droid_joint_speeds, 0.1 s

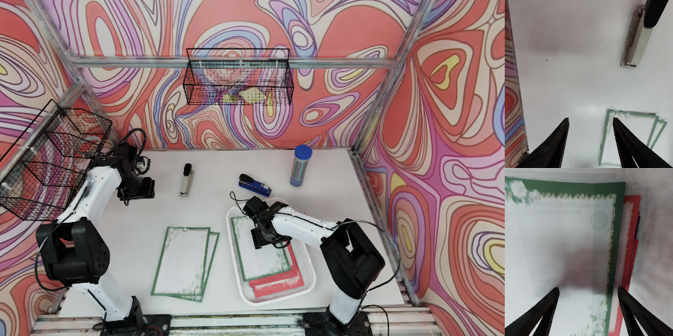R joints 41 101 64 -49 11 27, 264 -118 37, 19 -8 -98, 22 -97 13, 82. L joints 4 102 90 -63 -1 0, 386 338 143, 24 3 -97, 9 -100 -1, 60. Camera -99 -41 883, 64 -1 -77, -1 -100 0

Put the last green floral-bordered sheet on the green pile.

[-0.06, -0.06, -0.11, 0.17, -0.22, -0.01, 0.03, 0.00, 0.00, 0.00, 0.00, 0.00, 0.00, 0.34]
